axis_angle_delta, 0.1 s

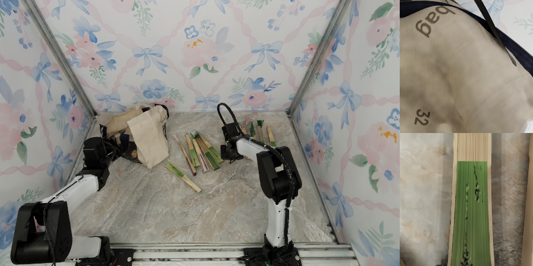R 442 -189 17, 38 2 -93, 2 -100 -1, 34. L 426 330 178, 94 10 -33, 25 47 85, 7. Camera -120 -40 889, 63 0 -78, -1 -100 0

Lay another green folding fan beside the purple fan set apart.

right position: 0.5 -0.7 -0.1; rotation: -0.35 -0.66 -0.67 1.4; gripper: 0.0
left position: 0.0 0.0 0.0; rotation: -0.18 -0.97 -0.18 0.1; gripper: 0.0
